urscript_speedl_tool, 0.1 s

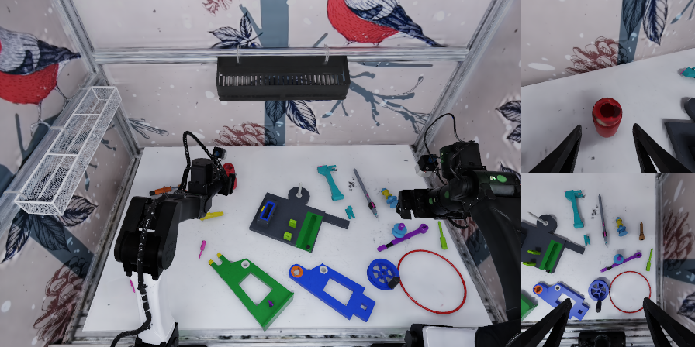R 391 628 417, 0 91 42, 100 0 0, 93. L -125 775 659, 27 48 84, 95 1 -31, 65. Camera 876, 0 76 65, 100 0 0

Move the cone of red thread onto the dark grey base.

speedl(in_tool([0.000, 0.000, 0.000, 0.00, 0.00, 0.00]), a=5) # right
rq_move(0) # right
speedl(in_tool([0.010, -0.003, 0.025, 0.03, -0.02, -0.01]), a=5) # left
rq_move(77) # left
